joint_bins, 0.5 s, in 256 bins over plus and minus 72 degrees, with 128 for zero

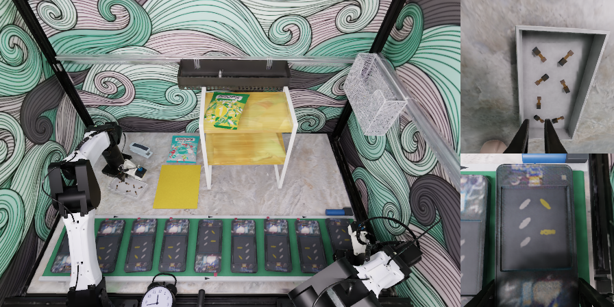R joints -63 63 29 -42 -25 -61, 146 -442 56, 48 0 -88, 0 -100 0, 86. L joints 8 138 119 -73 0 115, 460 356 45, -2 0 -100, -95 32 2, 16. Camera -130 -60 887, 65 -1 -76, 0 -100 1

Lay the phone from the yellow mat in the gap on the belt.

128 131 124 135 128 128 124 128 128 128 128 128 128 47
